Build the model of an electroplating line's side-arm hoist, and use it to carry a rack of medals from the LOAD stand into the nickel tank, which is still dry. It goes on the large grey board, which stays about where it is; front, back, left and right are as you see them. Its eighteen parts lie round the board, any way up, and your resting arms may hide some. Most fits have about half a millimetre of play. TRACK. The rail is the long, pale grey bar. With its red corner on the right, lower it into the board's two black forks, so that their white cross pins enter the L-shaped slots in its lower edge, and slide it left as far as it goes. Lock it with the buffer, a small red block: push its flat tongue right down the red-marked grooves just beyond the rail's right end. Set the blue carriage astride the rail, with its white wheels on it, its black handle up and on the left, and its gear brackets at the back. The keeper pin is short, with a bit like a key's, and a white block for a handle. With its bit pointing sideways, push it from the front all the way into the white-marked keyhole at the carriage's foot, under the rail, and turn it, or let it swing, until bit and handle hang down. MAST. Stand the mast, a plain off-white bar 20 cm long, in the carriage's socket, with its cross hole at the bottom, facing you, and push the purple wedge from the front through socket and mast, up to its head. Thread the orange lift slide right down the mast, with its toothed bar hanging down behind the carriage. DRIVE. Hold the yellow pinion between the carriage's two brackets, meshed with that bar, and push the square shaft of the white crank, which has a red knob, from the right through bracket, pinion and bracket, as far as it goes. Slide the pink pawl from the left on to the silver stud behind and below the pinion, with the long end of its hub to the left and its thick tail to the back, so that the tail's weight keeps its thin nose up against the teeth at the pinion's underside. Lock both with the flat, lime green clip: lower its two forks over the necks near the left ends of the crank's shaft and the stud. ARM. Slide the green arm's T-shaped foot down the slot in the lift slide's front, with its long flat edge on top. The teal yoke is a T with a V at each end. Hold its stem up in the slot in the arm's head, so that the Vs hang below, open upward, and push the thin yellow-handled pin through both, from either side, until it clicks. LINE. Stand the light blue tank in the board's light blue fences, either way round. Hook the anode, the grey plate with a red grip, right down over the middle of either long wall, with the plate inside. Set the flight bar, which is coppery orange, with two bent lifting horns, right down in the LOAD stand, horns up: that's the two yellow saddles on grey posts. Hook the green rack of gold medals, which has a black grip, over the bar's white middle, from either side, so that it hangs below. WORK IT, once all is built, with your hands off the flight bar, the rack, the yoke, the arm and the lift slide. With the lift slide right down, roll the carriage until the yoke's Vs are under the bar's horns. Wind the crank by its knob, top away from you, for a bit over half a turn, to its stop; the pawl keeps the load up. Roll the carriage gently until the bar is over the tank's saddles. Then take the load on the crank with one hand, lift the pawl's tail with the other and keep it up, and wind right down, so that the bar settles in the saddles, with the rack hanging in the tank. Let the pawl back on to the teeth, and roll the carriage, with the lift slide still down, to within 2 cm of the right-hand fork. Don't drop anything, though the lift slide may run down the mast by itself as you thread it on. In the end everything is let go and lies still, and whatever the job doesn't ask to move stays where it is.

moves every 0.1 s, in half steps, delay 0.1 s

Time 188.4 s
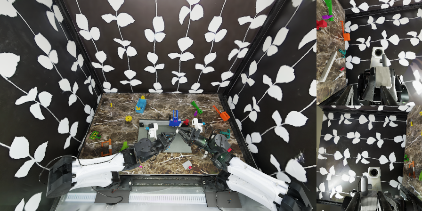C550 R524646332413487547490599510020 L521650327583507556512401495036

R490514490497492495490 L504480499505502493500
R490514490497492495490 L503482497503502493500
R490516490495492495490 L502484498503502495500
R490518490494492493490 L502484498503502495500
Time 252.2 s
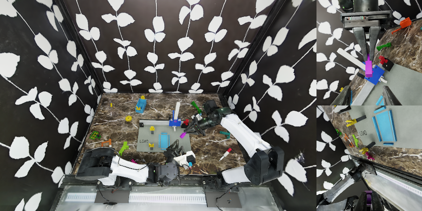C550 R538667338422562494559570461005 L529664319547509588558572461043

R499490478495498505496
R499490478495498505496
R499492478495498505496
R500496482
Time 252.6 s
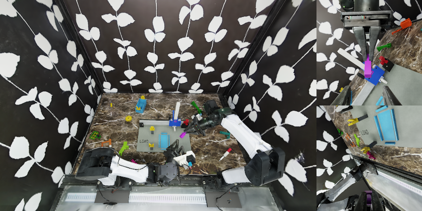C550 R537666338421561494558571461005 L529664319548508588559571461043

R501500487
R501502494
R502504498
hold
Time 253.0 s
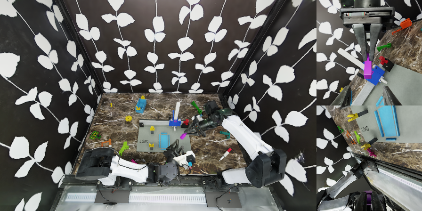C550 R537665336420560493557571459005 L529664319548508588559571461043

hold
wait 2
L502502508502504500500
L503502516502508500500
L507502525503510497500
